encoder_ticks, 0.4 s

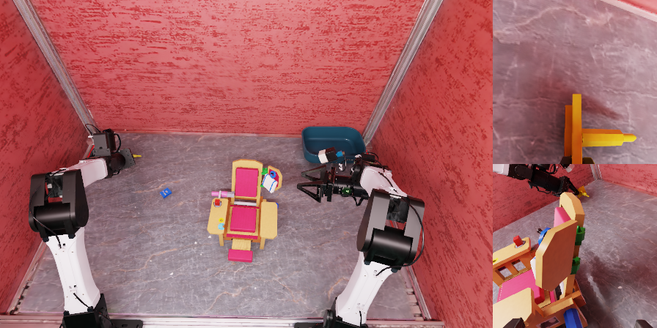R joints -16 112 80 -55 -79 -67, 393 -242 172, 28 94 -20, 88 -33 -34, 65. L joints 9 127 87 -5 1 -13, 568 390 43, 71 9 -70, 29 -94 17, 5. Camera -117 -55 872, 63 -1 -78, 1 -100 2
1869,3325,2957,1423,1146,1290,65,2155,3492,3037,1996,2064,1902,5

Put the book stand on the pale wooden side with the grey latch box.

1869,3325,2957,1423,1146,1290,66,2116,3256,2812,2090,2092,2058,0
